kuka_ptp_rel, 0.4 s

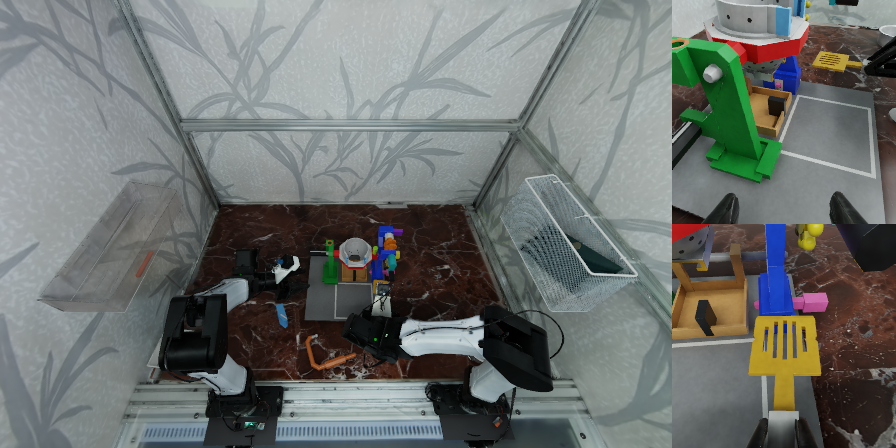R joints 68 93 46 -23 55 64, 239 -78 83, 83 -15 -54, -15 -99 4, 15. L joints 2 92 41 -4 66 52, 315 159 115, 26 -91 -34, -96 -27 0, 51. Camera -111 61 894, 64 -1 -77, -1 -100 0

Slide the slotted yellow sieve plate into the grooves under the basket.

R: PTP_REL {A1 2.07, A2 4.00, A3 5.15, A4 2.48, A5 -0.58, A6 -3.76}
R: GRIP(0.0)
